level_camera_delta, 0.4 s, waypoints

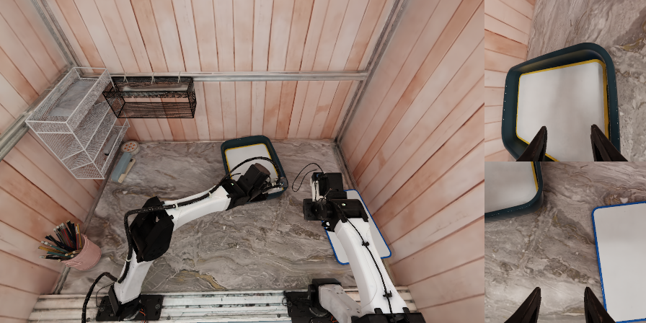R 238 711 375, -1 87 49, 100 1 1, 45. L 77 751 509, 40 65 64, 21 62 -76, 45. Camera 881, 0 77 64, 100 0 0

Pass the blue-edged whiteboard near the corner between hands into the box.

R500500500500500500501 L490504490494500504499
